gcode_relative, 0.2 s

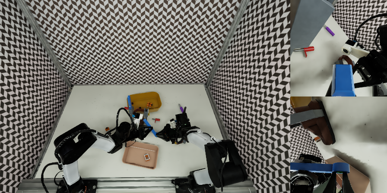R 255 -132 74, 19 76 -62, -39 -52 -76, 7. L 285 -82 107, 43 -87 -24, -58 -47 66, 12. Camera -114 -56 892, 63 0 -77, -1 -100 -1

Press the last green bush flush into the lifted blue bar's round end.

T1 G91 G1 X-4.7 Y-3.5 Z4.4 A0.1 B0.1 C0.2 S7.4
T2 G91 G1 X6.1 Y5.4 Z-9.2 A2.1 B0.8 C2.3 S0.0
